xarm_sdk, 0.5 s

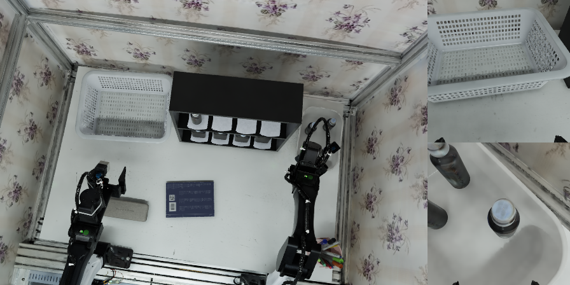R 487 -390 114, 50 -41 -76, -66 -75 -3, 48. L 297 301 195, 91 0 -42, 0 -100 0, 74. Camera 157 -62 1481, 22 4 -97, 20 -98 1
right.set_servo_cartesian([487.5, -390.3, 114.2, -178.1, -40.4, -42.7])
right.set_gripper_position(428)
left.set_servo_cartesian([296.9, 300.8, 195.1, 179.7, -65.1, 0.3])
left.set_gripper_position(665)

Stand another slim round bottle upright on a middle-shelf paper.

right.set_servo_cartesian([503.9, -405.8, 103.1, -179.5, -38.3, -44.5])
right.set_gripper_position(423)
left.set_servo_cartesian([296.9, 300.7, 195.0, 179.7, -65.1, 0.3])
left.set_gripper_position(662)
